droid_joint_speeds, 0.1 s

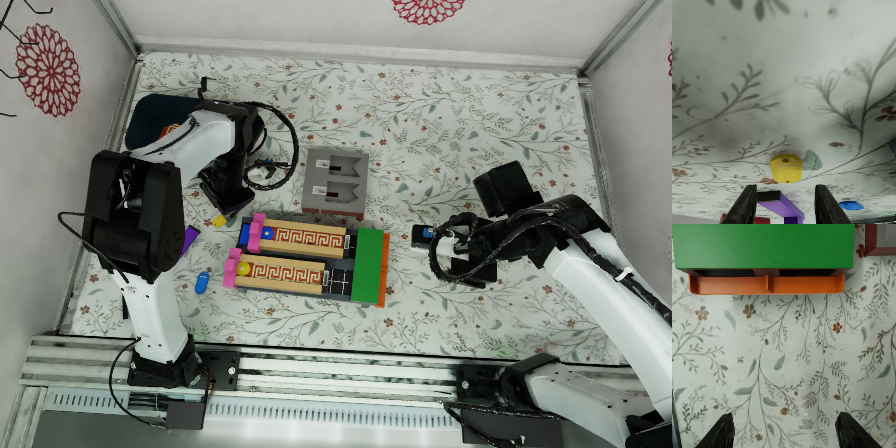R joints 22 78 59 -64 -18 -62, 210 -163 132, 3 33 -94, 100 -7 0, 67. L joints -11 122 86 -72 -12 31, 318 276 33, -26 26 -93, -71 -70 0, 37. Camera 25 37 800, 34 0 -94, 5 -100 2

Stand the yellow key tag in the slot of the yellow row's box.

[0.00, 0.00, 0.00, 0.00, 0.00, 0.00, 0.29, 0.02, 0.02, -0.01, 0.04, 0.02, -0.02, 0.59]
